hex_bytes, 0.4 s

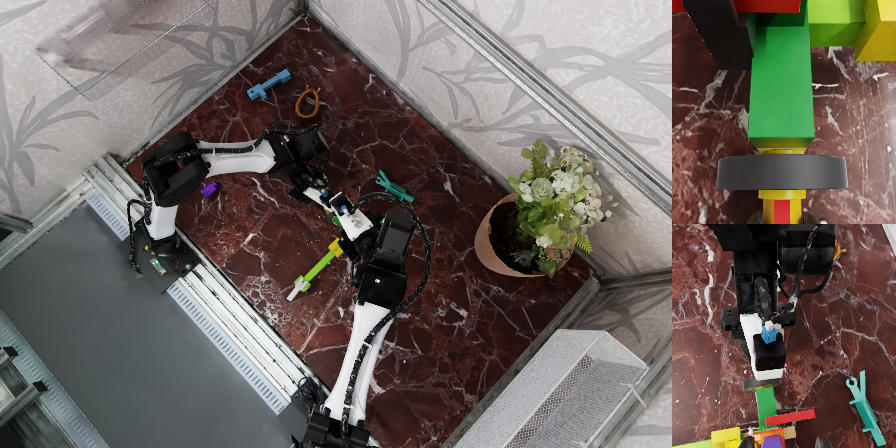R 32 907 211, -34 66 67, 81 -16 57, 26. L -30 1129 292, 50 71 -50, -70 -1 -71, 17. Camera 1166, 0 98 21, 100 0 0

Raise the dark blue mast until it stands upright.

8148778137ED7FC8F0B75800800800800800800FFF
